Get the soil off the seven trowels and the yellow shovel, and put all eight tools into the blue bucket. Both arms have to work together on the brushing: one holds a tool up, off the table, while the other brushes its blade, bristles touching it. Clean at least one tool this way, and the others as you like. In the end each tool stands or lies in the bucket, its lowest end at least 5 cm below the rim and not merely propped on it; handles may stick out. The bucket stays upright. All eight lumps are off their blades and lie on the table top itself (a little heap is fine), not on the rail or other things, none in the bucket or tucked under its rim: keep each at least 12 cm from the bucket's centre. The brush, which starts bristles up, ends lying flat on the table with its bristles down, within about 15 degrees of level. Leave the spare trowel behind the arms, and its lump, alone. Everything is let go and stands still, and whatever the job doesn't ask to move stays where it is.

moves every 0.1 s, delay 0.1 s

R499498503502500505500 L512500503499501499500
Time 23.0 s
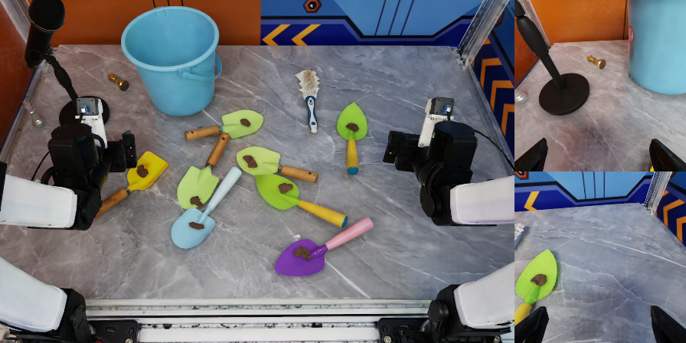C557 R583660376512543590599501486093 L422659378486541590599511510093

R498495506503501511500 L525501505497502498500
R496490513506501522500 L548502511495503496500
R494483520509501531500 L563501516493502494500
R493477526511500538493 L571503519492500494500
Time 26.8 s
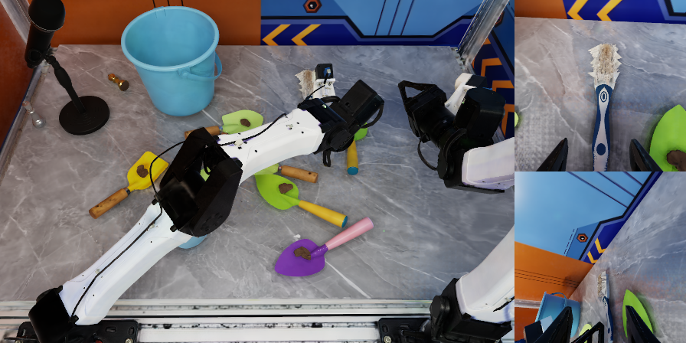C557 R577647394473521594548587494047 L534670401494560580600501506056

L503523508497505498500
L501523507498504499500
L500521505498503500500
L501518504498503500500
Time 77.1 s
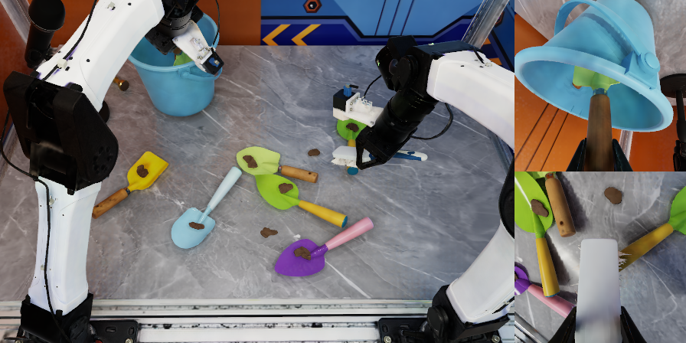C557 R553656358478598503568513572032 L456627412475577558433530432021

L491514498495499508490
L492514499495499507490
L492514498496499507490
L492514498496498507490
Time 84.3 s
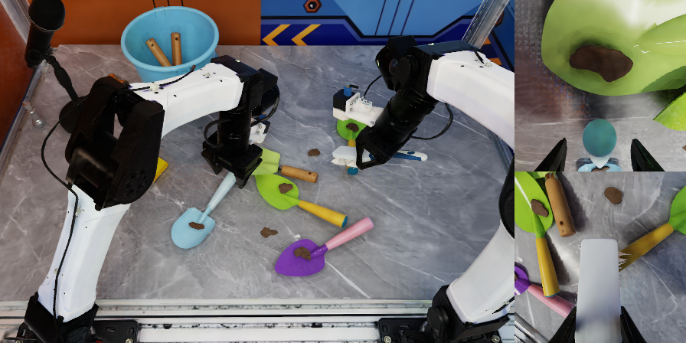C557 R553656358478598503568513572032 L487676359490599487581500442058

L498511496
L498510495
L497509495
L497508494
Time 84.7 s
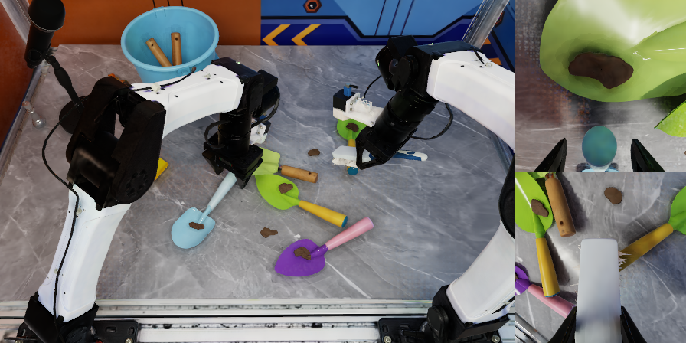C557 R553656358478598503568513572032 L487677360491599487581500442058

L497508494
L498506495
L499504498
hold
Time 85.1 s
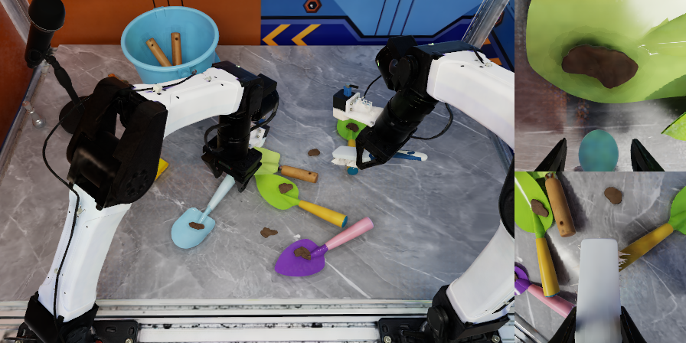C557 R553656358478598503568513572032 L486679358490598485581500442058

hold
hold
hold
L500500500500500500460
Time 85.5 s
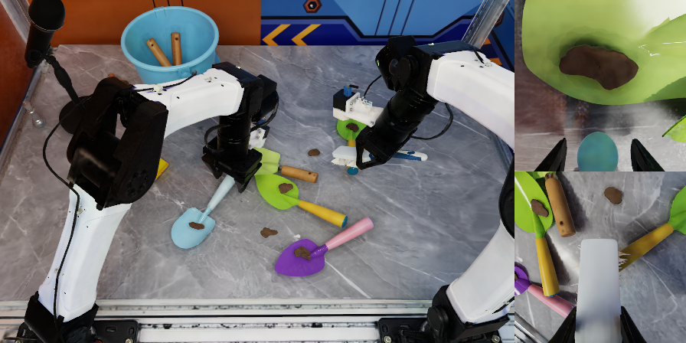C557 R553656358478598503568513572032 L486679358490598485581500442058

L500500500500500500460
L500500500500500500462
L499500500500500500477
L500500500500500500478
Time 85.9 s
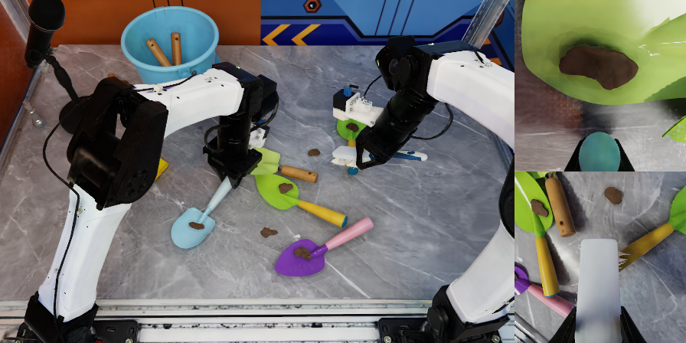C557 R553656358478598503568513572032 L486679358490598485581500442023

L500500500500500500478
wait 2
L500494500
L500488500
L499469500
L499450500
L495443501504492502490
L489444499506484504490
